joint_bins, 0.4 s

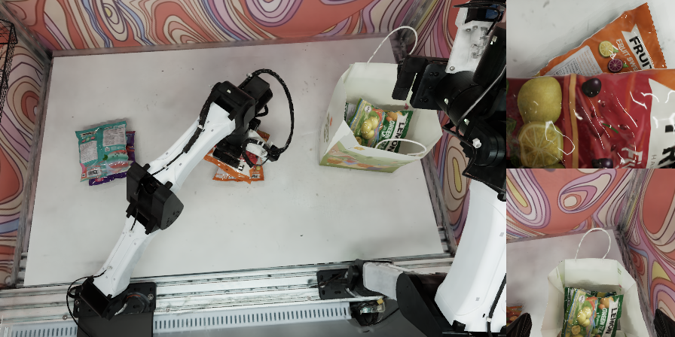R joints -6 82 123 -76 3 2, 326 -350 445, 80 -13 -58, -17 -99 0, 93. L joints -43 148 146 -89 -1 78, 361 -23 73, 0 2 -100, -86 50 1, 93. Camera 31 -43 890, 31 -2 -95, -7 -100 0

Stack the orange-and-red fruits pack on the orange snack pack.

128 128 128 128 128 128 255 128 119 125 129 128 128 255
